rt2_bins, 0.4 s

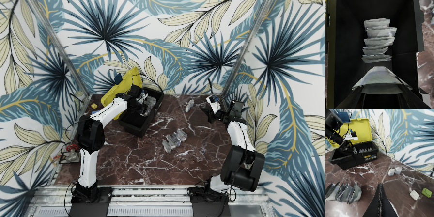R 401 -301 235, 69 62 -38, 67 -74 0, 0. L 489 75 127, 43 -22 -88, -44 -90 0, 57. Camera -118 -58 894, 62 -1 -78, -1 -100 0

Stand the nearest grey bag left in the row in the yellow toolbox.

0 128 128 128 128 128 128 255 129 127 120 128 128 128 145
